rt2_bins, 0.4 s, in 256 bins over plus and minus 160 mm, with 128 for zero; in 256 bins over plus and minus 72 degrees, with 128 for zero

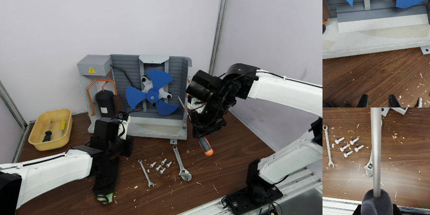R 182 -158 216, 26 13 -96, 3 -99 -12, 24. L 311 76 141, 68 -47 -55, -57 -82 0, 23. Camera -191 114 657, 76 -27 -59, -34 -94 0

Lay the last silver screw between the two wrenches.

0 155 146 108 111 129 151 255 128 128 128 128 128 128 191
